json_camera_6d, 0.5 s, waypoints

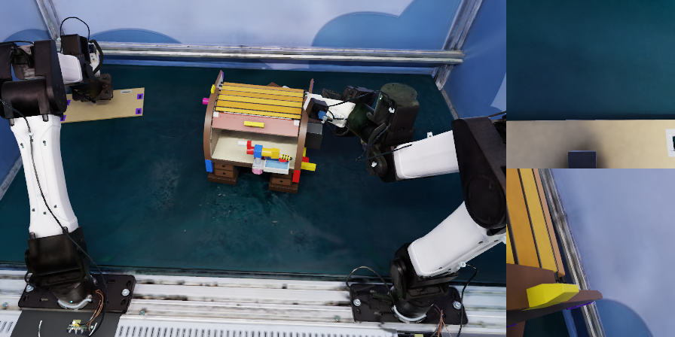R 162 -159 808, -49 -60 64, 32 -80 -51, 0. L -441 -219 1095, -10 -1 99, 99 -10 10, 33. Camera 686, 0 -68 -74
{"right": {"position": [0.162, -0.159, 0.808], "rotation": [-0.812, 0.042, -0.582, 0.321, -0.801, -0.505], "gripper": 0.000}, "left": {"position": [-0.441, -0.219, 1.095], "rotation": [-0.100, -0.995, -0.021, 0.990, -0.101, 0.099], "gripper": 0.033}}

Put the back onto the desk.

{"right": {"position": [0.162, -0.159, 0.808], "rotation": [-0.812, 0.043, -0.582, 0.321, -0.800, -0.507], "gripper": 0.000}, "left": {"position": [-0.441, -0.226, 1.106], "rotation": [-0.103, -0.993, -0.053, 0.989, -0.108, 0.105], "gripper": 0.032}}
